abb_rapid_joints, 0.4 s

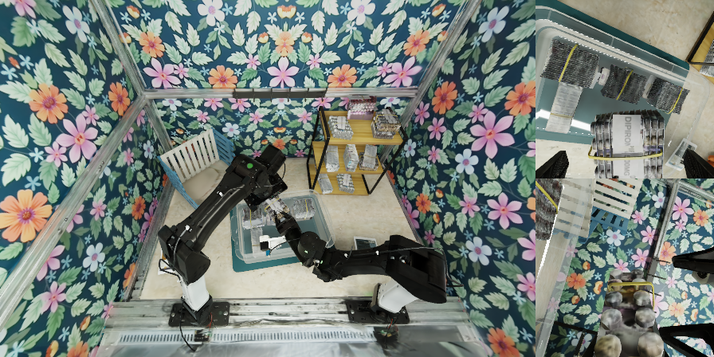R joints 64 92 35 57 36 -108, 277 32 207, 88 47 -1, -14 28 95, 30. L joints -40 101 114 -81 -4 -69, 311 68 258, 32 -17 -93, 45 -84 31, 91. Camera -120 73 885, 63 -1 -77, -1 -100 0
T_ROB_R: MoveAbsJ [63.8,91.8,34.9,57.2,35.6,-108.3], vmax, fine, tool0;
T_ROB_R: g_MoveTo 30.1;
T_ROB_L: MoveAbsJ [-39.9,101.5,113.8,-80.6,-4.2,-68.9], vmax, fine, tool0;
T_ROB_L: g_MoveTo 91.1;

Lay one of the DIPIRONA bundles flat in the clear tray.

T_ROB_R: g_MoveTo 11.0;
T_ROB_L: MoveAbsJ [-40.7,100.8,106.5,-74.4,-4.7,-69.6], vmax, fine, tool0;
T_ROB_L: g_MoveTo 90.7;
